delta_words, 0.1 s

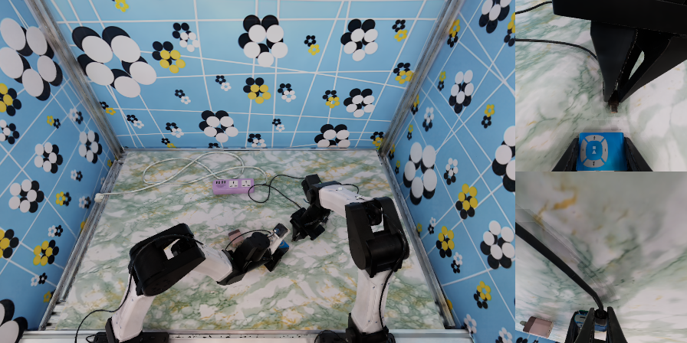R 125 869 443, -34 94 -9, 63 16 -76, 10. L 70 879 416, 65 52 55, 64 1 -77, 40. Camera 893, -1 77 64, 100 1 0

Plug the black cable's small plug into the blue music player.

R left 9 down 2 near 5 tipaway 1 close 10 L close 40
